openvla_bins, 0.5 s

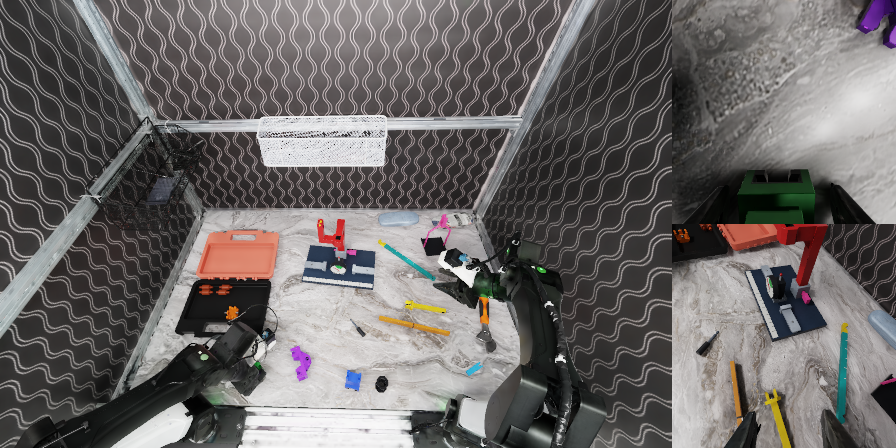R 268 139 727, -65 2 76, 49 -75 44, 41. L -227 404 792, 21 47 86, 75 49 -45, 67. Camera 870, -3 -66 -75

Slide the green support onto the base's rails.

128 128 128 128 128 128 110 127 129 128 126 128 129 0
